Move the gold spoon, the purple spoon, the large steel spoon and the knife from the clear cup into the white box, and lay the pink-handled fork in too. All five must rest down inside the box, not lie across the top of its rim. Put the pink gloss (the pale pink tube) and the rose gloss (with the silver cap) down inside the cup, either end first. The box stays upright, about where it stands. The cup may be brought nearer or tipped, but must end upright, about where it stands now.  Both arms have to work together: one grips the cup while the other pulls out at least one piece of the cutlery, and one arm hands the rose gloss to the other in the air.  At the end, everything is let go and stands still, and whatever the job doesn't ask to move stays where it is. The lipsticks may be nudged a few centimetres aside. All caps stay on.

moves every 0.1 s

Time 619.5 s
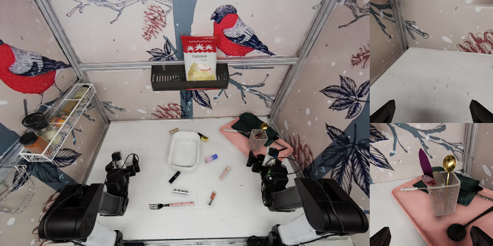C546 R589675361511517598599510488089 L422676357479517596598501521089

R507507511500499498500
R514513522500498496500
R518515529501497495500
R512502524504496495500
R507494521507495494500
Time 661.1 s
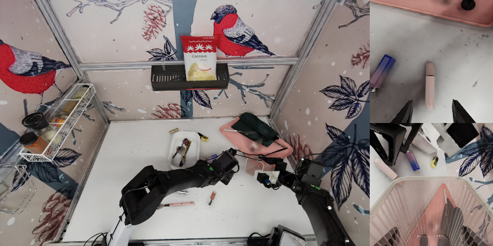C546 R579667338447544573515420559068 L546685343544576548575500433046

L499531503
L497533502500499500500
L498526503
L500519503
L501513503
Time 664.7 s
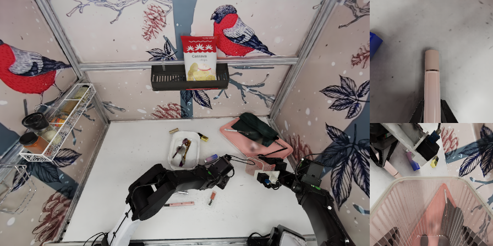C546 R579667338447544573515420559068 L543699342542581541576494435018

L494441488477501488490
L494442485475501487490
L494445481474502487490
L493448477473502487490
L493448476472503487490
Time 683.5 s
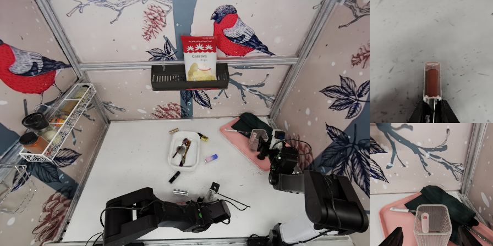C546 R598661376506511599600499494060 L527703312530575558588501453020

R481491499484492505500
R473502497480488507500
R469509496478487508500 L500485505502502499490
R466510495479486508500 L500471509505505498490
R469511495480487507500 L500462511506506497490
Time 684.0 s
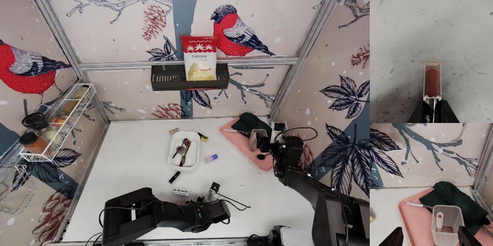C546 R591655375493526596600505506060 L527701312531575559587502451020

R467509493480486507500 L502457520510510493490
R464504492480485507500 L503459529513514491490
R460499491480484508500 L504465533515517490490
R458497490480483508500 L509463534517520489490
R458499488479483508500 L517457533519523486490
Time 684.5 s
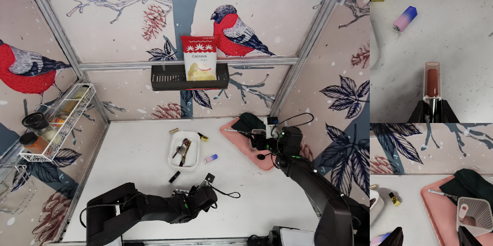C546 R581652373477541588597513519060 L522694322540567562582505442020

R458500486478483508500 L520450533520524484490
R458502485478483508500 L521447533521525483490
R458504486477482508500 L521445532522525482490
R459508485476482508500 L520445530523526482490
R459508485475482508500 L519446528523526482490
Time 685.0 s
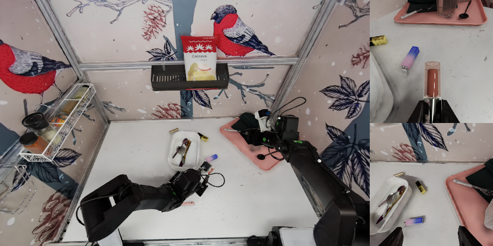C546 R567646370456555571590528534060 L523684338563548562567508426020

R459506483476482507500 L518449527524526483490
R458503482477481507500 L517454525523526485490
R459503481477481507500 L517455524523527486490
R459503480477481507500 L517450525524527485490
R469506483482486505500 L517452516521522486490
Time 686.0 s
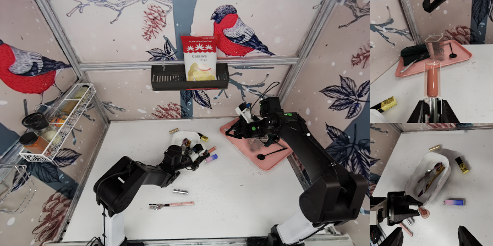C546 R548641364433566535573551545060 L525669357589516543540522411020

R482504488489491503500 L507471503513512492490
R482503490490491503500 L507473506513511493490
R482503490491492503500 L504475507512510493490
R483504491491492503500 L504476506511509494490
R484504491491492503500 L504476505511509494490
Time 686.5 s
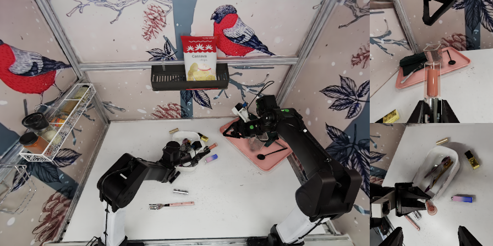C546 R544640362430566526569556545060 L526665360593508536533527409020

R484503492491492503500 L503477505511509494490
R486504492492493503500 L503479503511508495490
R488505493493494502500 L502482502509507496490
R489505493494495502500 L503484499508506496490
R490505495495495502500 L503484499507505496490
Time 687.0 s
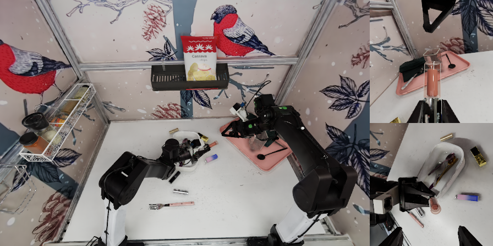C546 R542640361428566522568559545060 L526664362594505532530529409020

R491505495495495502500 L502485499507504497490
R491505496495495501500 L502486500507503497490
R493505496496496501500 L501487500506503497490
R495503496497498501500 L501491500504502498490
R498501497 L500497500
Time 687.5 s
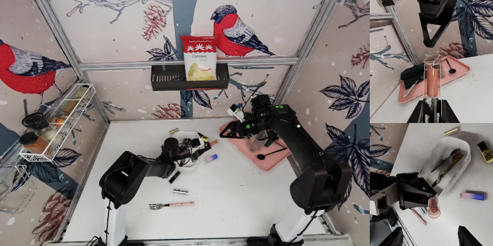C546 R540641361427566516565561545060 L527660362596500530528533410020

hold
hold
L500502501
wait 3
R495509501
R490517502
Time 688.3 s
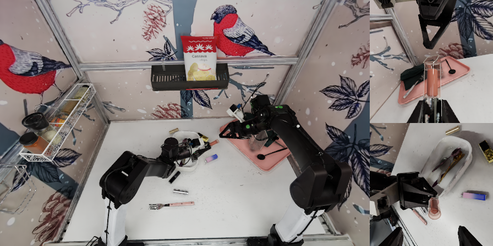C546 R539642360426566515564562545060 L527660362596500529527534410020

R486521503
R486517505
R489511507503502499500
R495506508503503499500
R497505507503503499500
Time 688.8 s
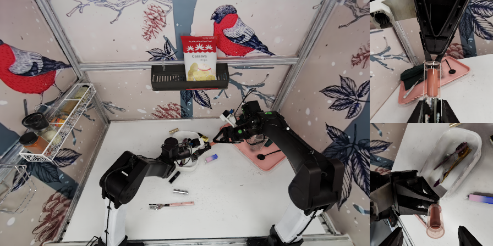C546 R533649360425565513563563545060 L527660362596500529527534410020

R498505507503503498500
R497507505502503498500
R496507504502503498500
R497508505502503498500
R498507505502503498500
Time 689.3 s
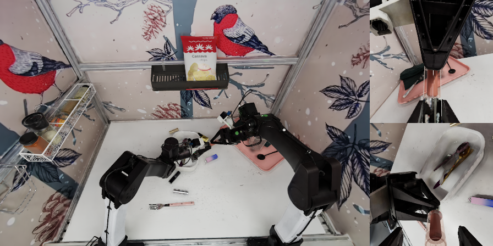C546 R531651360425565513563564545060 L527660362596500529527534410020

R499504505502503498500
R501502505502503498500
R503501505502503497500
R504501504502503497500
R504502504502503497500
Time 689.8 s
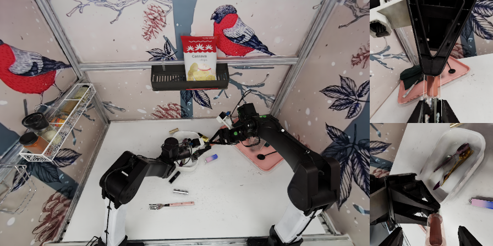C546 R530652361425565514563563545060 L527660362596500529527534410020

R504501503501502498500
R503501502
R502499501
R502499501
R501498501
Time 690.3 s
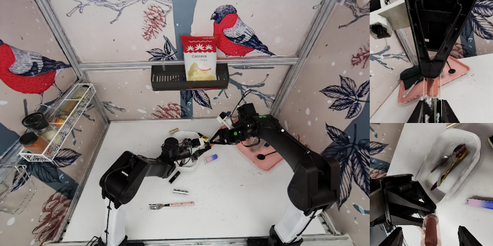C546 R530653361426566515565562545060 L527660362596500529527534410020

R501498500
R501498500
R501498500
R501498500
R501498500
R501498500
hold
R500498500
R499498499
R499498499
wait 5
R500499500500500500460
R500500500500500500460
R500500500500500500467
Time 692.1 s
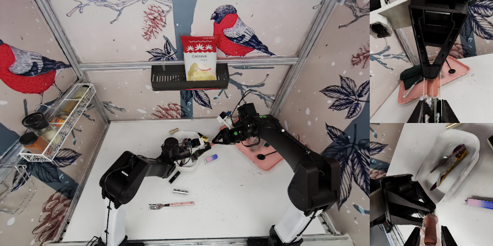C546 R531652361427566516565561545021 L527660362596500529527534410020

R500499500500500500487
R500499500500500500488
R500499500500500500488
R500499500500500500488
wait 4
L500500500500500500527
L500500500500500500527
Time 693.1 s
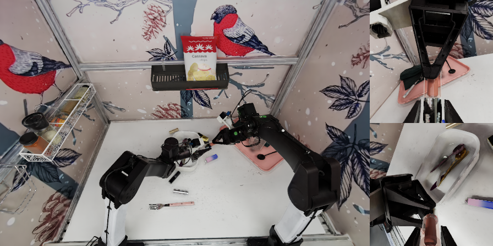C546 R531653361427566515565562544021 L527660362596500529527534410036

L500500500500500500520
hold
R499499502
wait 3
R511492500501501500490 L486501495
R523484499501502499490 L471501490
R527481497 L465501488
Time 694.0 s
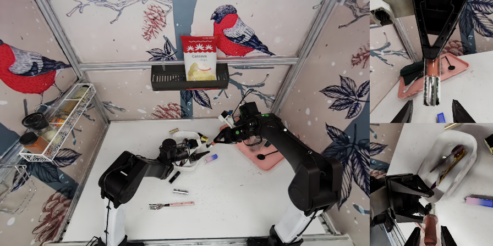C546 R532651361427567516566561544021 L524662361595502530528532410046

R535487502500504494490 L465497480499501503500
R537498504498505491490 L470490471500503506500
R536508506496506489490 L475492467499504507500
R540517510495508486490 L477502465496504511500
R543523513494509484490 L479515465492503515500
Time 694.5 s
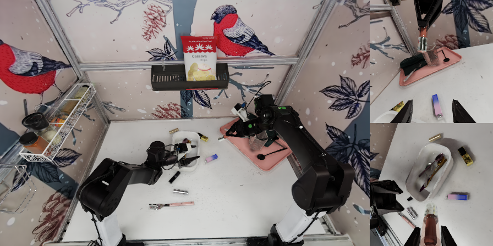C546 R547643366435571526575554540021 L511662353595510530525531408046

R540526514493509485490 L481522466489503516500
R542529515492510484490 L480523464489503517500
R544529516492510484490 L478526463488503518500
R541527515492509485490 L478527464488503517500
R544526516493510484490 L477528463487503518500
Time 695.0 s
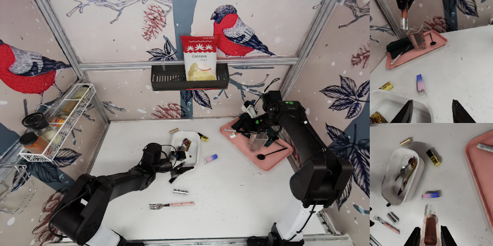C546 R561647373451581533587541528021 L505667342592530525518525405046

R545527515492511484490 L476530462487502519500
R542527514492510485490 L476529463487501518500
R545527515492510484490 L475529461487501518500
R546528515492511484490 L474530459486502519500
R543526513492511485490 L476528461487502518500
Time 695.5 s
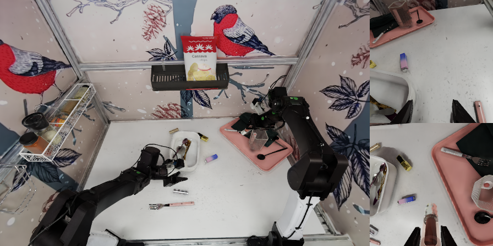C546 R574649379467587536594528517021 L498672332585548520513517402046

R545527513492511485490 L475528459487502518500
R545526513492511485490 L475527459487502518500
R543526513492511486490 L476525460488502517500
R533525508492509489490 L482521467490502513500
R528525505492508490490 L484519469491502512500
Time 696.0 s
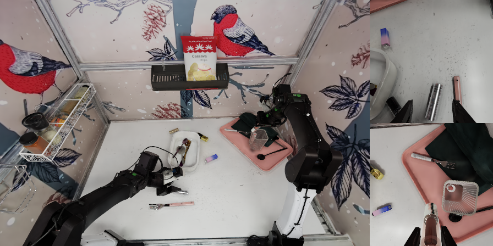C546 R588652386486591538599513505021 L490679322574566512510507401046

R525523504492507492490 L485517471492502510500
R525522505493507492490 L486515472493502510500
R524523505493507493490 L488512475494503508500
R521523502492507494490 L490511477495503507500
R518523502493506495490 L491510479495502506500
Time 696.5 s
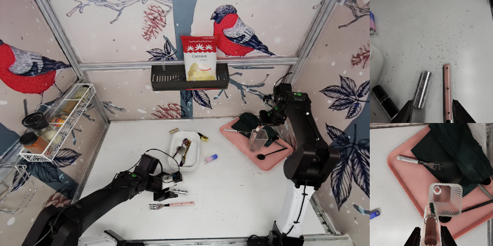C546 R594653389495592538600506499021 L487682317568573508509502400046

R517522502493506495490 L491508480495502506500
R517522501493505495490 L491508480495502505500
R518522503493505495490 L491508480495502505500
R515522502493505496490 L493506482497502504500
R513522500493504497490 L495505484497502503500
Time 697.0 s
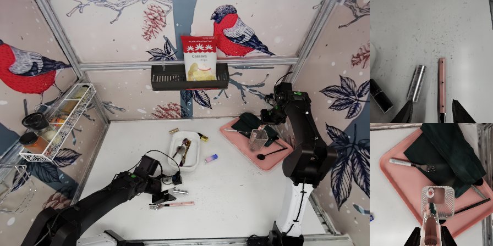C546 R597654390499593538600503496021 L485683314565576505509499400046

R510522498493503498490 L496505486497502502500
R509521498493503498490 L496505487497502502500
R508521498493503498490 L496505487498502502500
R508521498494503498490 L497504487498502502500
R506519498494502499490 L497503489
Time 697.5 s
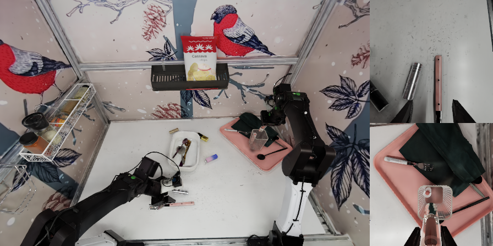C546 R599656390501594535600501495021 L484684312564577504508498400046

R505513498496502499490 L498501494
R502508498 L499501497
R500504498
R499502498
hold
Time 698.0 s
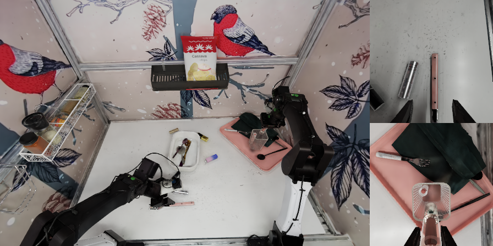C546 R600660390502595531600500493021 L484685311563578502507497400046

R499497501
R499496501
R499496501
R499496501
R499496501
R499496501
R499496501
R499496501
R500496501
R500497501
R500497501
R500497501
R500497500
R500497500
R502510501498500500490 L502510499
R503523502495499500490 L504521497
R504534503493499501490 L505529497
R503544503491499501490 L506530500500500500500
